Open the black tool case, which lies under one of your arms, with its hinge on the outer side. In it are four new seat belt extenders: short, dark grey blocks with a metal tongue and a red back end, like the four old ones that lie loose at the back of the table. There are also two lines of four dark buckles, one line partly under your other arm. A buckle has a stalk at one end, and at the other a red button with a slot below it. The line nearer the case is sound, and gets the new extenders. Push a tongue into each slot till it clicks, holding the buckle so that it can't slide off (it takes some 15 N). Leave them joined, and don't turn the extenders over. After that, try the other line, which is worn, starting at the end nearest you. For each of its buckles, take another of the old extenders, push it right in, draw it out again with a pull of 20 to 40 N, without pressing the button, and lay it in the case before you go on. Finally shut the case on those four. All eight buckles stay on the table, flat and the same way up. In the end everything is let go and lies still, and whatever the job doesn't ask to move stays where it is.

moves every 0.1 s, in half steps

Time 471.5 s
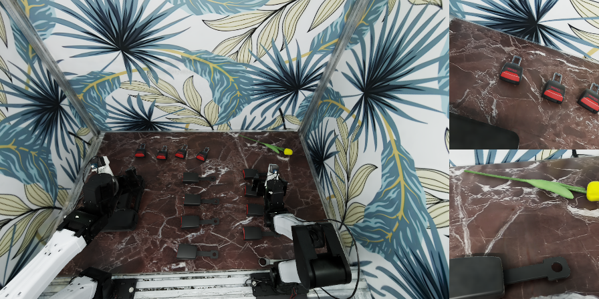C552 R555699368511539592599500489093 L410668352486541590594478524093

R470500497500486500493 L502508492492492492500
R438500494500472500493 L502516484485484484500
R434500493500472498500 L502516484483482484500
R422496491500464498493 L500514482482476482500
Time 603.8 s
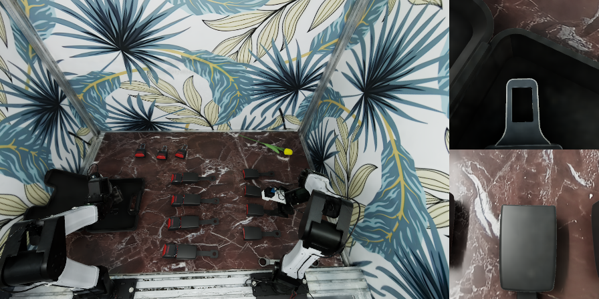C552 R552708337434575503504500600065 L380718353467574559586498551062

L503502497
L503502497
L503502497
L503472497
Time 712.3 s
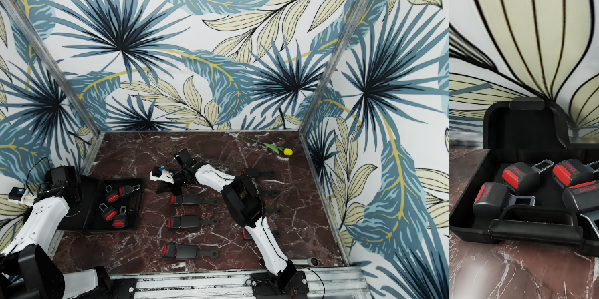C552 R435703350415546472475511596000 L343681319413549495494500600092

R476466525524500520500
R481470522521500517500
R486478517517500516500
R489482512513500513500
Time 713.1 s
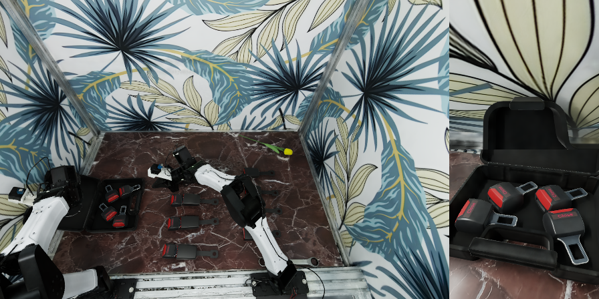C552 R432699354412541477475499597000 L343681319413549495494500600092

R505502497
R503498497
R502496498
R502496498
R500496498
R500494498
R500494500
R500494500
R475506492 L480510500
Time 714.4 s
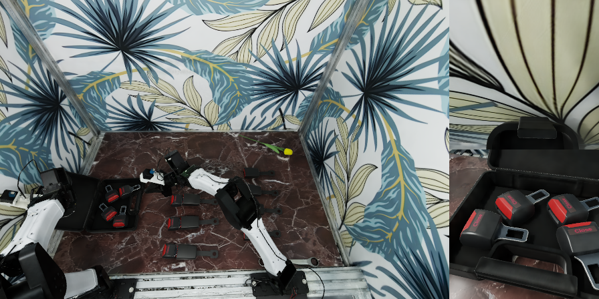C552 R424701349412540475472500596000 L337682317413549493491499600092

R438542504 L456530513499506494500
R442542503 L466532515499508496500
R446538502 L475528519501508496500
R448532505 L478528516500506498500
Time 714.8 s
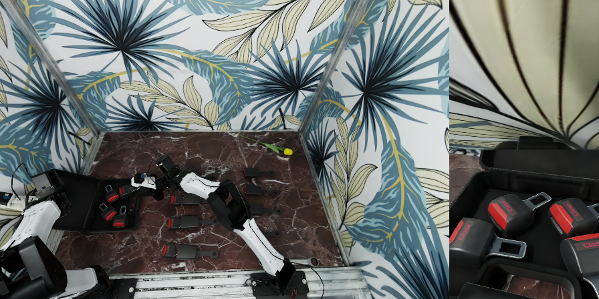C552 R416706347412541475473501596000 L332685317414550493492499600092

R462534506 L474530515500506498500
R476534507 L475534513
R487528513 L477530511
R490526516 L483522513
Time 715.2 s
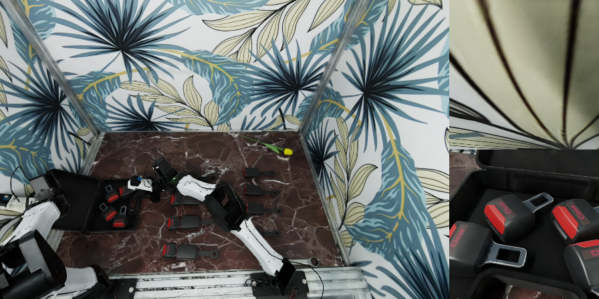C552 R413708346412541475473501596000 L329688318414550494493500600092

R491528514 L489514512
R493532513 L492514510
R495536513 L494516509
R497540512 L496516507
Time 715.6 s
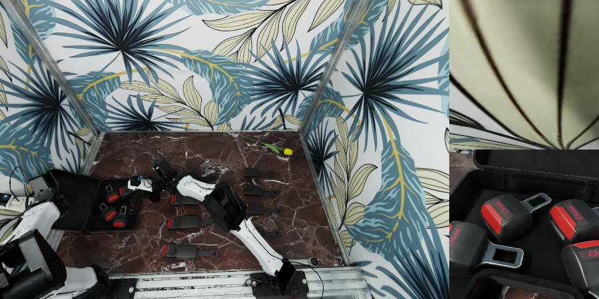C552 R412709346412540476473500596000 L328688318413550495493499600092

R500546508 L496516507
R500546508 L497512505
R503544507 L497508503
R500540508
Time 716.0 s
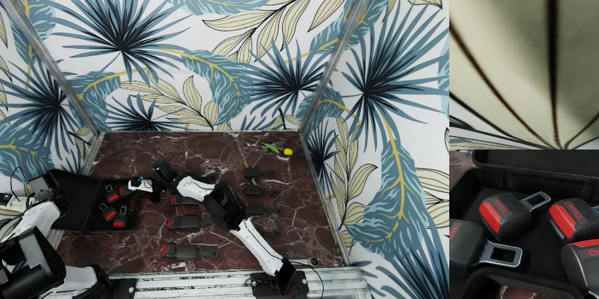C552 R412710346412540476473499596000 L328690319414551495494499600092

R500538508
R500538508
R502538509
R503532507
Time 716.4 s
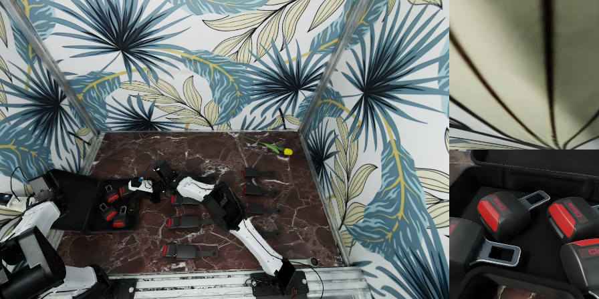C552 R412711347411539476473498596000 L328690319414551496494499600092

R503528505497502495500
R503528503495502493500
R506528501495502493500
R506528499495502493500
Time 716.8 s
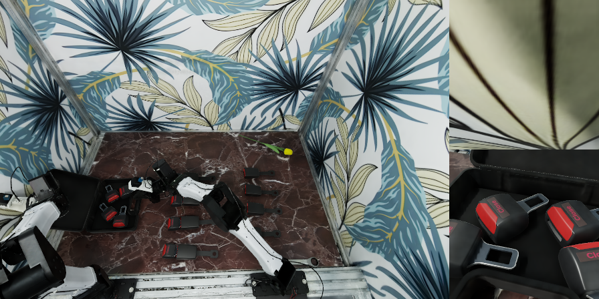C552 R411711347411538476473497596000 L328690319414551496494499600092

R506526499496502491500
R507526497495502493500
R507524497495502493500
R507524497495502493500
R507524497495502493500
R507524497495502493500
R506522499495502493500
R506522499497502493500
R505522497497500493500
R505522497497500493500
R505522497497500493500
R506522499497502493500
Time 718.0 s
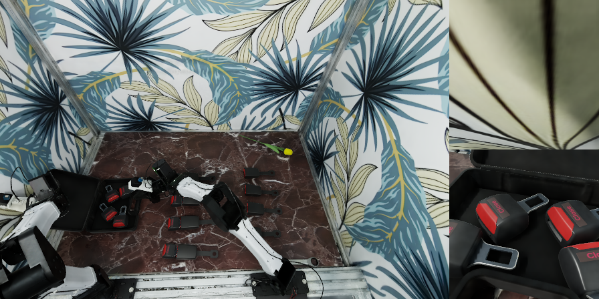C552 R411711347411538475473497596000 L328690319414551496494499600092

R506522499497502493500
R504522499497502493500
R505522497497502493500
R506522499497502493500
R508528500497502493507 L494502501500500500495
R508534500497502493500 L487506503500500500495
R507532497497502493500 L487506501500500500495
R507532497497502493500 L491504502502500500495
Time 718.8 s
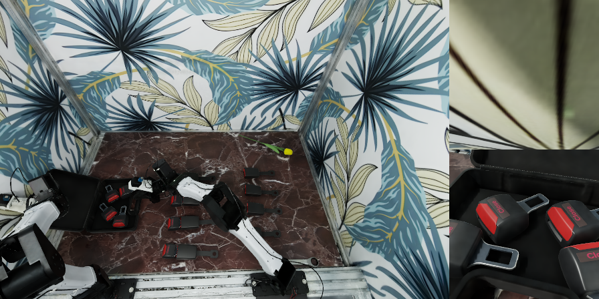C552 R411711347411538475472497596000 L327691319414551495494500600086

R509534498497502493500 L495500503502502500495
R509534498497502493500 L498498500500500500495
R509534498495502493500 L498496498500500500495
R509534496496502491500 L498496498500500500495
